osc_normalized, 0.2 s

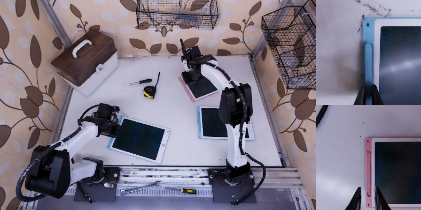R 486 -133 89, 33 15 -93, 39 -92 -1, 18. L 213 255 25, 25 -7 -97, -28 -96 0, 8. Camera -131 5 917, 49 3 -87, 2 -100 -2

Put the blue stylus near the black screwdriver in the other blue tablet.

[0.000, 0.000, 0.000, 0.000, 0.000, 0.000, 0.63, 0.000, 0.000, 0.000, -0.001, -0.003, 0.000, 1.00]
